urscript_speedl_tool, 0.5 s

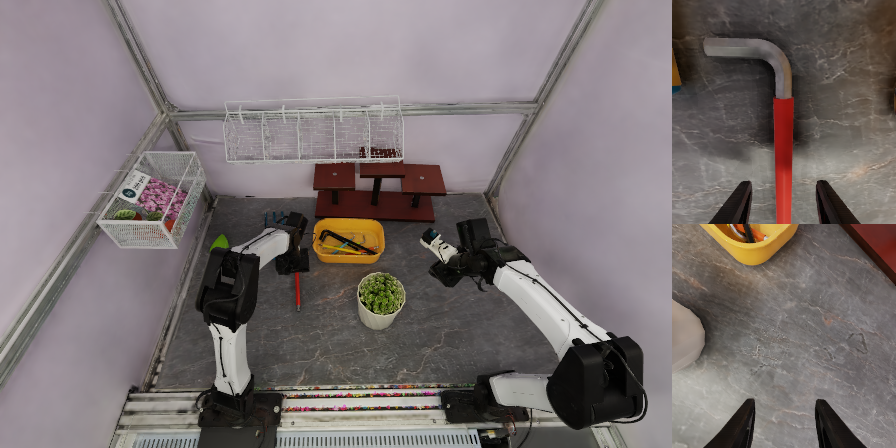R 281 730 431, -23 87 44, 75 -12 64, 44. L -142 852 498, 1 99 15, 99 -3 12, 49. Camera 884, -1 78 63, 100 1 0

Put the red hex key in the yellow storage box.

speedl(in_tool([-0.033, 0.002, 0.001, -0.02, 0.00, 0.04]), a=5) # right
rq_move(129) # right
speedl(in_tool([-0.002, 0.000, 0.004, 0.00, 0.00, 0.00]), a=5) # left
rq_move(118) # left
